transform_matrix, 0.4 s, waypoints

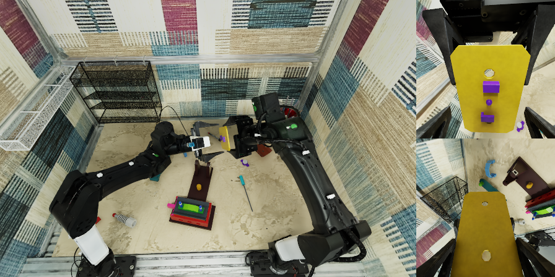R 312 -136 350, 46 58 -68, -76 -14 -63, 80. L 337 -102 318, 16 -99 2, -75 -14 -65, 93. Camera -122 -65 881, 63 0 -77, -3 -100 -2
right matrix: 0.458 -0.762 0.458 0.312 -0.805 -0.138 0.576 -0.136 -0.376 -0.633 -0.677 0.350; gripper: 0.080
left matrix: -0.646 -0.746 0.163 0.337 -0.093 -0.135 -0.986 -0.102 0.758 -0.652 0.018 0.318; gripper: 0.093

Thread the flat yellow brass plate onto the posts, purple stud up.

right matrix: 0.459 -0.761 0.459 0.312 -0.805 -0.138 0.577 -0.136 -0.376 -0.634 -0.676 0.350; gripper: 0.039
left matrix: -0.642 -0.748 0.165 0.339 -0.099 -0.133 -0.986 -0.124 0.760 -0.650 0.012 0.317
